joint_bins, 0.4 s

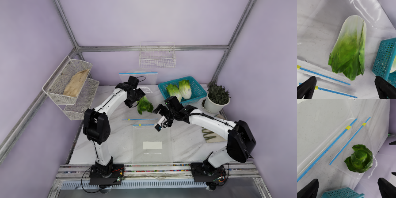R joints 40 85 62 -26 -10 -103, 287 -17 158, 36 55 -75, 42 63 66, 93. L joints -22 105 95 -52 0 -60, 419 132 176, 42 -17 -89, 52 -76 39, 94. Camera -162 52 874, 65 0 -76, -1 -100 -1

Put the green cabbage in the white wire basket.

128 128 128 128 128 128 255 129 170 175 107 122 155 255
